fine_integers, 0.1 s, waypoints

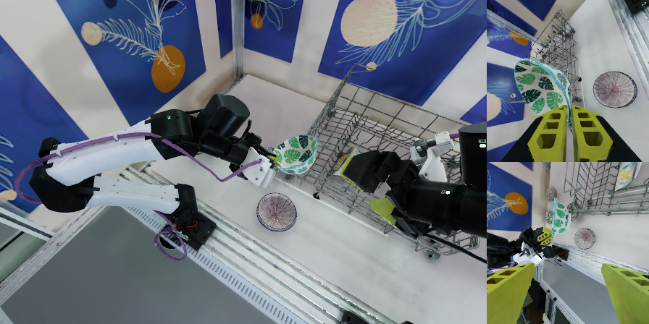R 142 -67 359, 27 65 -71, 13 -76 -64, 90. L 170 112 256, 47 -66 -58, -74 6 -67, 3. Camera -129 6 708, 49 31 -82, 54 -84 0
14150,-6651,35863,-23984,-363,-3887,9009,17001,11209,25610,-15908,22863,-14353,340

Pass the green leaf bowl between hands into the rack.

14082,-6616,35893,-23914,-408,-3821,9084,15774,7604,28692,-14121,21745,-17220,0
